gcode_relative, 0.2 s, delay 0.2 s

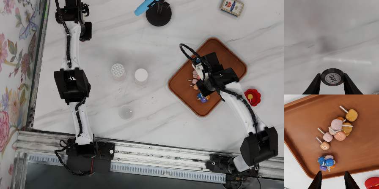R 314 -137 89, 4 3 -100, 61 -79 1, 37. L 468 392 55, 0 0 -100, 12 -99 0, 39. Camera 131 116 1333, 9 0 -100, 11 -99 1

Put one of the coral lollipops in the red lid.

T1 G91 G1 X0.5 Y2.1 Z-11.9 A0.0 B0.3 C-0.2 S37.6
T2 G91 G1 X0.0 Y0.0 Z0.0 A0.0 B0.0 C0.0 S31.2
